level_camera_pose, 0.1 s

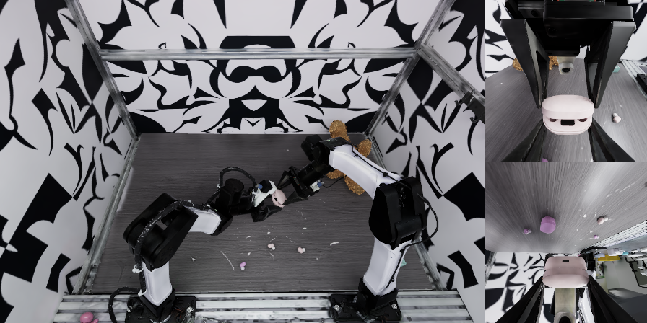R 142 724 430, -67 71 -23, 32 -1 -95, 58. L 118 757 422, 92 28 28, 29 -2 -96, 57. Camera 879, 1 78 62, 100 -1 0
R536681358433571477532499405058 L530689356592528528529498404057

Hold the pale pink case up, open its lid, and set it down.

R535680357419552472532499405054 L529689355594520527528498404051
